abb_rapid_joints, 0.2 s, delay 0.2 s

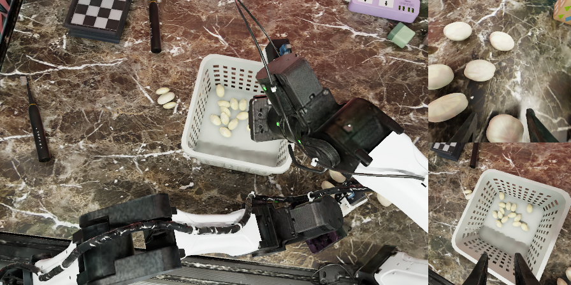R joints 42 77 71 -48 7 31, 279 -86 216, 50 29 -81, 20 -96 -22, 29. L joints -77 127 78 8 -4 -14, 126 -246 25, 21 -72 -67, -90 -40 15, 53. Camera -10 -7 883, 33 0 -94, -1 -100 -1
T_ROB_R: MoveAbsJ [41.7,77.4,70.5,-47.8,6.7,30.6], vmax, fine, tool0;
T_ROB_R: g_MoveTo 28.6;
T_ROB_L: MoveAbsJ [-76.7,127.5,78.1,7.7,-3.9,-14.1], vmax, fine, tool0;
T_ROB_L: g_MoveTo 53.3;

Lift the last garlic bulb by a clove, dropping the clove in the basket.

T_ROB_R: g_MoveTo 28.7;
T_ROB_L: MoveAbsJ [-77.1,128.2,78.7,8.0,-6.4,-14.1], vmax, fine, tool0;
T_ROB_L: g_MoveTo 54.3;
